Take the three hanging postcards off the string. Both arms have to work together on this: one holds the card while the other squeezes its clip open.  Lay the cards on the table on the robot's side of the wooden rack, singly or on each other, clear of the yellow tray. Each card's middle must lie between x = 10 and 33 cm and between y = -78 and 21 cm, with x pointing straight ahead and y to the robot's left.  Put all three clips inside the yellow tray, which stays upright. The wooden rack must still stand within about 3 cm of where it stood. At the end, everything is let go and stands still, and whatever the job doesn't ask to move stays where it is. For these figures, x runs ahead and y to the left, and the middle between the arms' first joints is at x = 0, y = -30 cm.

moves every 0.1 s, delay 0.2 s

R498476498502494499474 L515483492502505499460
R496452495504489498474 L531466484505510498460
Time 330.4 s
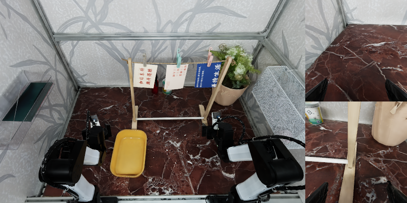C550 R584702380503545589600491501094 L423701375463538585593513534094

R494432494507484497486 L542453478507514496466
R493426495507482496500 L545454477506514496485
R490436493503480495500 L543465474501514496492
R488444489500479494500 L544472471498514497500
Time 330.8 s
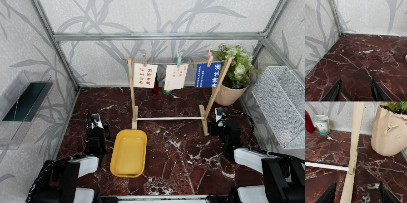C550 R584681379494536593599489510068 L434684370475527593597507524040

R487443487500478494500 L543473474498514497500
R487440486501477494500 L542470478499514498500
R487446486501479495500 L538474489500512498500
R487454487500481495500 L536479497501510498500
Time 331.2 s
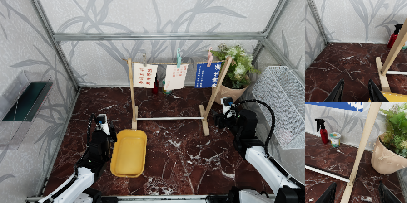C550 R583659378479531593595483527068 L450672362495523597600502505040

R487461486500482496500 L535482502503510498500
R490473489499486497500 L525484503504507498500
R491472489500488498500 L527479506506507496500
R491469490501488498500 L534470510509510494500
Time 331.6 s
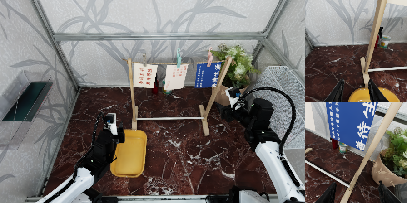C550 R581644376466529589589479540068 L462670361508525596600502492040

R492462491502487498500 L543467512511513493500
R494469493502490498500 L534468510511511494500
R493470493502489498500 L534468509511511493500
R492469492501488498500 L536466509512512493500
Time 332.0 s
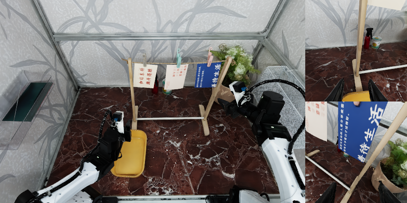C550 R579633375458527587584476548068 L471668364517522596598499482040

R493460492502487497500 L543465510512514493500
R493467492502489498500 L535468507511512494500
R493469491502488498500 L537466507511512494500
R493471491501487498500 L540465508512514494500
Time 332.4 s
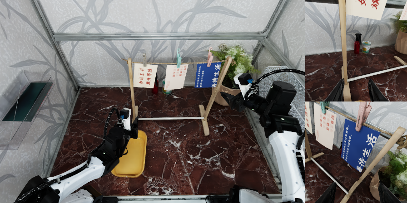C550 R578621374451525584579472555068 L481665367528516595596496472040

R493464493502486498500 L547465510512516494500
R492471492502488498500 L537469506511513495500
R491475494501487498500 L539468505511514494500
R492477498501486498500 L541466505512515493500
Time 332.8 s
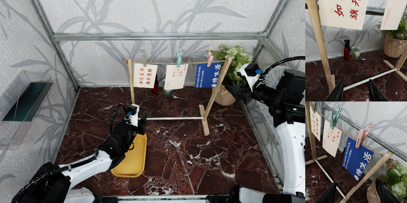C550 R578609373443523579572467561068 L492661370540509591592495460040

R493473503502484498500 L548465508512516493500
R493481500501487499500 L538470504511513494500
R492483500501487498500 L538468503511514494500
R492483501502486498500 L540468503512515494500
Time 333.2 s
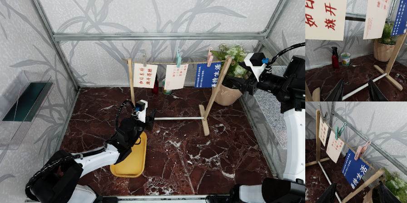C550 R577600376435522572563463568068 L504657373551502586586493449040

R493479505503485498500 L545467505512516494500
R494486504501487499500 L548469504512517494500
R494493500499489500500 L548469503512517494500
R494495497498490500500 L548468503512517494500
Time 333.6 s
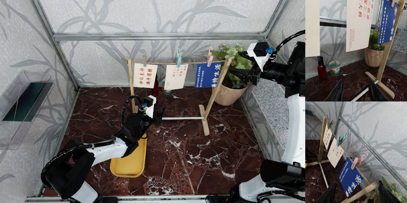C550 R575593379427520565553457573068 L515652377562493578578493438040

R495497496499493500500 L537473500510514495500
R496500495498495501500 L533475499509513496500
R497505494496497502500 L530477498508512496500
R498504495497497502500 L531478500508512496500
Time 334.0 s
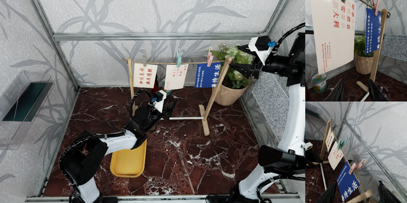C550 R574590380423521561548456576068 L527647379571486569569495428040

R499503496498498501500 L528482498507511496500
R499502497 L524485498506509497500
R500502498 L518486496505507497500
L516486496504506497500
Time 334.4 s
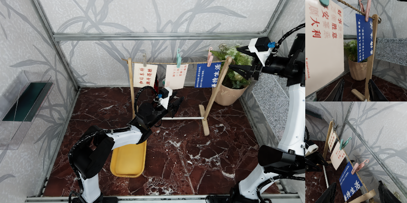C550 R574591379422521559547457577068 L534644381577481561562498422040

L514487497504506497500
L514487498504506497500
L514489498503506498500
L514489498503505498500
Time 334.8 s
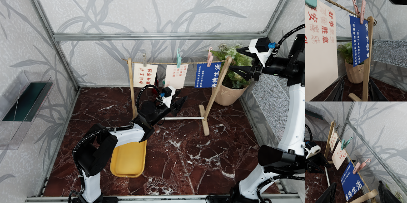C550 R574592379422521558547458578068 L537642381579478557559499419040

L513489498503505498500
L511491498502504498500
L509494497502503498500
L507494497501502498500
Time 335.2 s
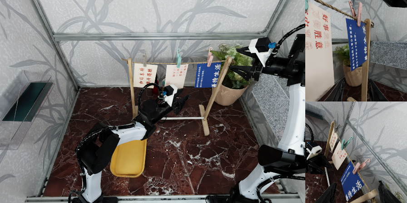C550 R574592379422521559547458578068 L539641382580477555556500417040

L507494497501502498500
L506493497502502498500
L506493498
L504494498
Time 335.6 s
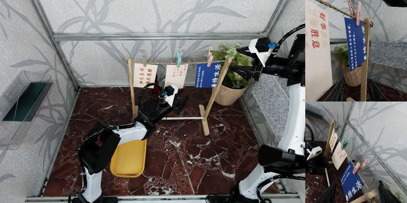C550 R574592379422521559547458578068 L540641382581476554556500417040

L503496498
L501497499
hold
hold
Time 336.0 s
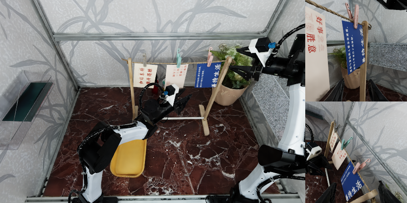C550 R574592379422521559547458578068 L541639381581474553555500416040

hold
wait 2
R495502508500498500500 L505503511499508501500
R490505517 L511505522499516502500
R486508524500496500500 L514509530499522503500
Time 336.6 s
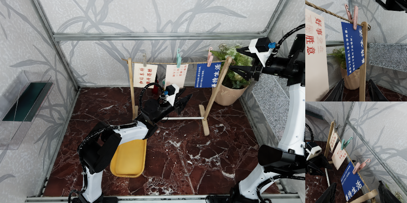C550 R574591379422521559547458578068 L542639381582474551553500415040

R483510528499495500500 L511515533497523505500
R484509528499496500500 L511516523496521506500
R485508526499497499500 L513514512496519505500
R484508521 L515511506498516505500
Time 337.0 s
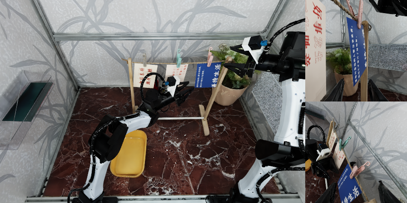C550 R570594387418521554542458580068 L546639393590473534536502407040

R482507518 L519509506500514504500
R483508514 L520509509502512504500
R485507513 L519510510501511504500
R489507512 L516512510500509504500
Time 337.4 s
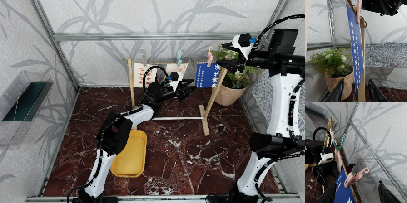C550 R564596392417522551539457581068 L552639395595473518520506402040

R492504508 L511512508499507504500
R492502506 L508510507499507505500
R492500505 L507508506500507505500
R491500504 L507507507500508504500
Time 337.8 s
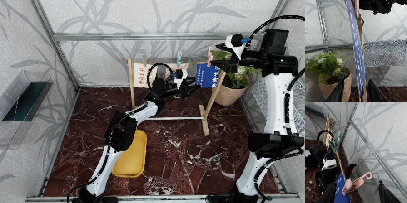C550 R562599396417522552540458582068 L557640397596474507511511401040

R490500504 L507509507500508504500
R492501504 L506512508499506505500
R492501503 L505513508498506505500
R493500503 L504511508498506505500
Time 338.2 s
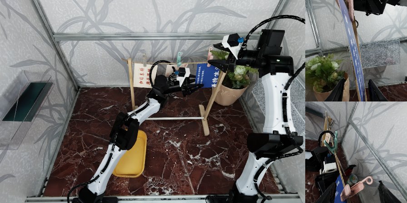C550 R559600397417522552539458582068 L560638397596474497502517401040

R494500502 L502510508498505505500
R496499501 L500512508495502505500
R497499500 L499513509494500505500
R497499500 L498512510494499504500
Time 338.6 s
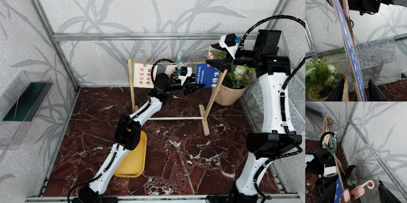C550 R558600398417522552540458581068 L562638396596475490495521402040

R497499499 L497511510494499503500
R497500499 L497510510495498503500
R498499499 L497508509496498502500
R499497497 L498508507497499502500
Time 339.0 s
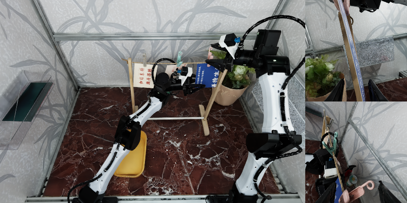C550 R558601399418523552540458582068 L562639397597477490494518402040

R500493496 L499505504
R499494495 L501503502
R499495496 L501502500
R499496497
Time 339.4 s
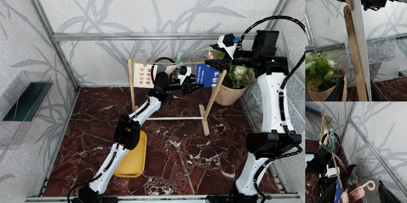C550 R558601399418523553541459582068 L561641399597478492495515401040

hold
hold
hold
hold
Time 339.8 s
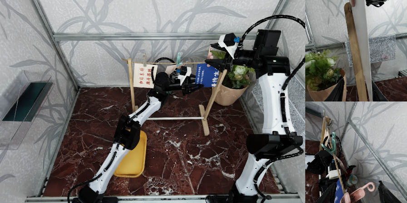C550 R557599398418522553541458581068 L561641399597478492495515401040

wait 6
R499503498 L500499500500499500460
R497505495 L500499500500499500460
R497506494500499500495 L500499500500499500484
R497501492502500500495
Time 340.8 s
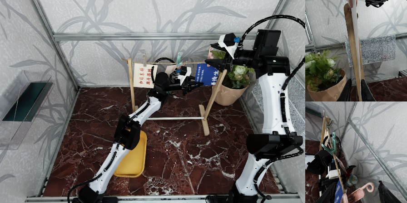C550 R557601398418523552541459582068 L561642399597478492495515401001

R499494493504500500460
R500493494503500500460
R500493496503500500473
R501497498501501500490 L499495499
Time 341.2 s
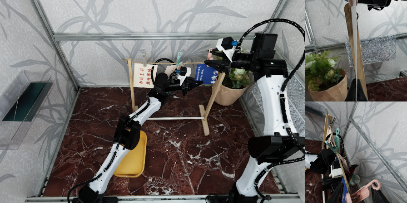C550 R556602396418523552540459582028 L561643399597478493496515401001

R501498498501501500495 L498489497
R501498498 L498488497503501498499
R501499499 L498488496503501498499
R501498499 L498488497503501498499
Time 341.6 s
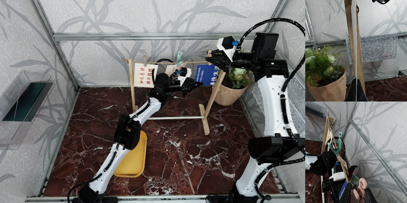C550 R556601396418522552540458582021 L562644400598480493496512401001

L499494497
L499494497
L500497498
L500498499
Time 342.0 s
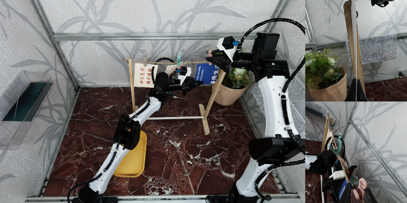C550 R556601395418522552540458581021 L561642399597479493496514401001

R501494499500499501500 L500499499
R502489498500499502500 L500502500
R501487498 L500505501
R500490499 L499511502499498501499
